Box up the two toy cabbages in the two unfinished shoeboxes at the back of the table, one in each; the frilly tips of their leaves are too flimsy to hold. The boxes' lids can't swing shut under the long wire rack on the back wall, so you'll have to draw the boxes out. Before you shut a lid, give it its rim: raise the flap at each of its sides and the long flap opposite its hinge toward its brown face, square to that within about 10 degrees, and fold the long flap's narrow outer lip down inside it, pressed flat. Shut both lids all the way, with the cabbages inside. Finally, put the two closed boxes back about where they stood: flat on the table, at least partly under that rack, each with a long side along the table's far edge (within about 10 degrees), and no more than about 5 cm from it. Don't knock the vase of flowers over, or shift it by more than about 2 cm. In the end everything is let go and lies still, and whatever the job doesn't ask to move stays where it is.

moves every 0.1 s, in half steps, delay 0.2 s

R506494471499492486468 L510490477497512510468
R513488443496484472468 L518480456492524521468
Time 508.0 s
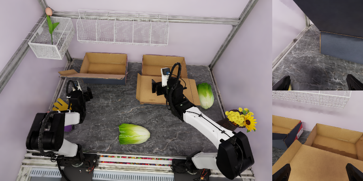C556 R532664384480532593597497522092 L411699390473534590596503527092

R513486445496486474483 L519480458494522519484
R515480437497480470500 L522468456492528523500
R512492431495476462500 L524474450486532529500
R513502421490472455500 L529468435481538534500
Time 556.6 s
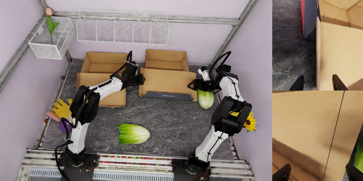C556 R590692391453578542588543520091 L511700409552567554585452478047

L506494503501504494500
L506488505501504494500
L506486503501504494500
L506488503501504494500
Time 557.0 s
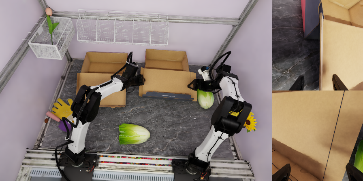C556 R590692391453578542588543520091 L512701409552567553585452479047

L506488503501504494500
L504490504
L502492504
L498494504
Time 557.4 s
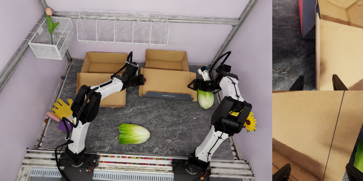C556 R590692391453578542588543520091 L513701409554566552583450477047

L496494504
L496496504
L496496504
L498496504
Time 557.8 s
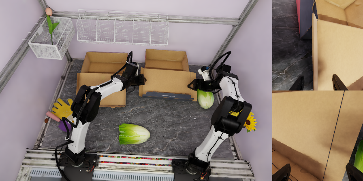C556 R590692391453578542588543520091 L513700409555565552583449477047

L498496502
hold
L500496502
hold
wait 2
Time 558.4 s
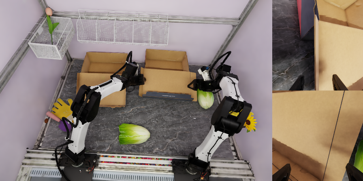C556 R590692391453578542588543520091 L513700410555565552583449477047

hold
hold
R500500500500500500460 L498500500500500502460
R500500500500500500460 L498500500500500502460
R500500500498500500477 L498502498500500502476
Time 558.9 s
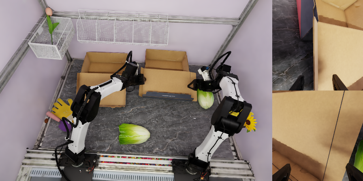C556 R590692391453578542588543520073 L513700410555565552583449476025

L500502498
L500502498
hold
R500498504 L499502488501494514500
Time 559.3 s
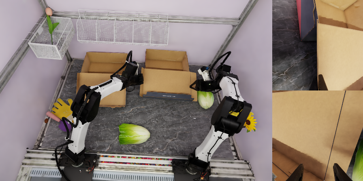C556 R590692390452578541588544519050 L513700410555565553583449476002

R500498504 L498502478502490526499
R501498506 L492502471501484538499
R501498506 L489500463502482544499
R501498506 L481500459502482546499
